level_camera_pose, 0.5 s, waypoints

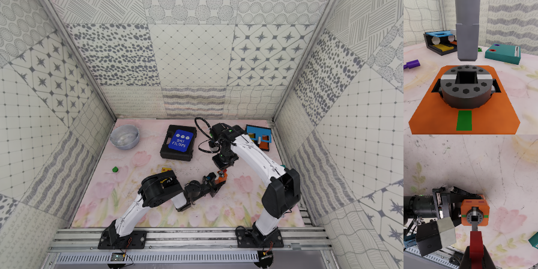R 105 707 373, -3 100 -1, 85 3 52, 11. L 108 841 372, 85 9 52, 52 -1 -85, 38. Camera 878, 0 78 63, 100 -1 0
R526677343497600499585503552011 L527710343585509552552499415038

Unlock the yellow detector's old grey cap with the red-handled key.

R542674346497600507595500532000 L527706343584509553553498415026
